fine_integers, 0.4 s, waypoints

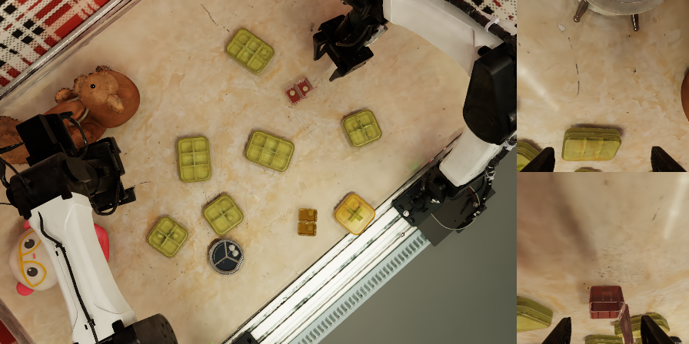R 348 -279 64, 1 38 -93, -99 11 4, 54. L 440 175 107, 6 -19 -98, 92 -36 13, 70. Camera 218 17 862, 7 -5 -100, -65 -76 0
34796,-27895,6404,-18993,21290,4099,5366,44049,17483,10717,24440,16505,-801,6958

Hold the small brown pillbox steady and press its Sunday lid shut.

34838,-27762,7668,-19256,20880,3806,5406,44070,17480,10723,24438,16497,-790,6988
